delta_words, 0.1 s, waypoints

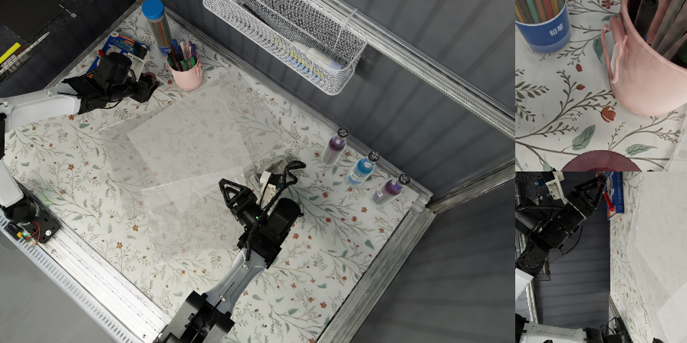R -78 958 250, -65 18 73, 12 98 -13, 50. L -324 1029 598, 38 71 59, 86 -4 -50, 47. Camera 1120, 0 96 29, 100 0 0

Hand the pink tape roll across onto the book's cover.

R right 0 tipaway 0 open 1 L left 42 up 2 away 66 ccw 16 tipleft 1 close 45
